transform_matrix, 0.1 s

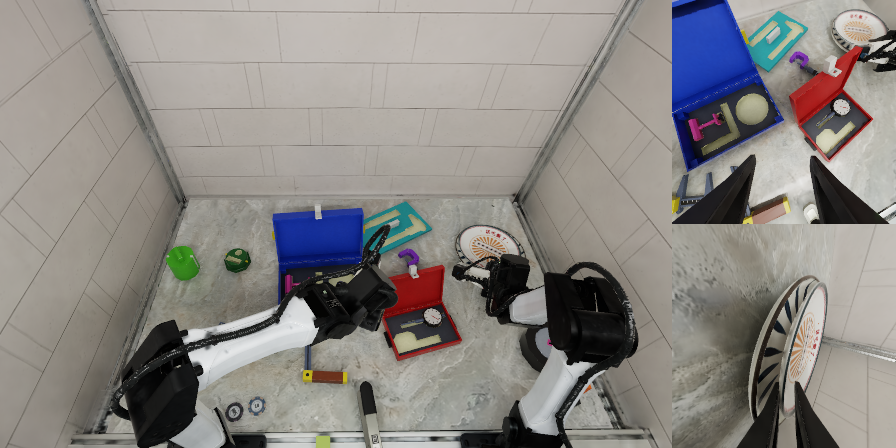R 437 -385 36, 81 -22 -54, 52 -15 84, 14. L 266 -3 172, 59 -27 -76, -41 -91 1, 57. Camera -122 66 886, 65 -1 -76, -1 -100 1
right matrix: 0.269 0.518 0.812 0.437 0.963 -0.151 -0.222 -0.385 0.007 0.842 -0.540 0.036; gripper: 0.014
left matrix: 0.696 -0.412 0.588 0.266 -0.308 -0.911 -0.275 -0.003 0.649 0.010 -0.761 0.172; gripper: 0.057

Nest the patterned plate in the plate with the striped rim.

right matrix: 0.269 0.552 0.790 0.432 0.963 -0.154 -0.220 -0.384 0.001 0.820 -0.573 0.030; gripper: 0.013
left matrix: 0.696 -0.413 0.587 0.266 -0.308 -0.911 -0.274 -0.003 0.648 0.010 -0.762 0.171; gripper: 0.056
